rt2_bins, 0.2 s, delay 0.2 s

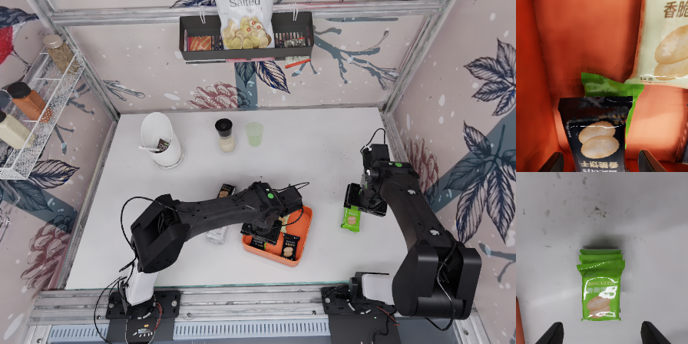R 241 -330 105, 12 -5 -99, -31 -95 0, 60. L 181 -30 50, 2 7 -100, -36 -93 -7, 58. Camera -91 -34 866, 52 1 -85, -2 -100 -2

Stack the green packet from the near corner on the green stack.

0 128 128 128 128 128 128 86 128 129 128 129 129 128 91
